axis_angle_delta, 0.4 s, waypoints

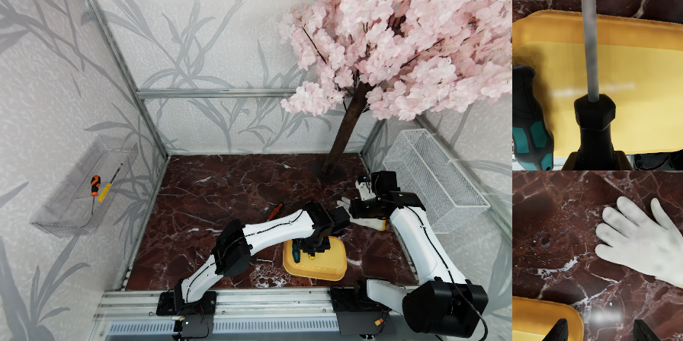R 269 -329 177, 41 0 -91, 0 -100 0, 48. L 150 -139 120, 1 -11 -99, -4 -99 11, 25. Camera -121 63 886, 64 -1 -77, -2 -100 0

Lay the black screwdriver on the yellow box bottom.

right position: 0.0 0.0 0.0; gripper: 4.9
left position: -0.4 -0.5 -2.6; rotation: -0.04 -0.01 -1.00 1.0; gripper: 1.4
